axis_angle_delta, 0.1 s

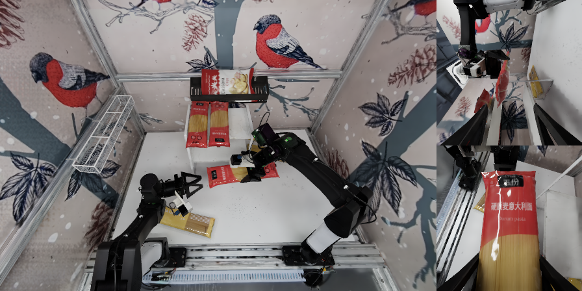R 263 -30 263, 0 61 -80, 98 17 12, 76. L 227 141 248, 21 -98 0, 4 1 -100, 70. Camera -118 58 900, 64 0 -77, -1 -100 -1

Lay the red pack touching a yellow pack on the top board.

right position: -0.8 0.0 -2.3; rotation: -0.12 0.98 0.18 7.6; gripper: 3.5
left position: -0.2 0.0 -0.8; rotation: 0.01 0.87 -0.50 3.0; gripper: 7.1
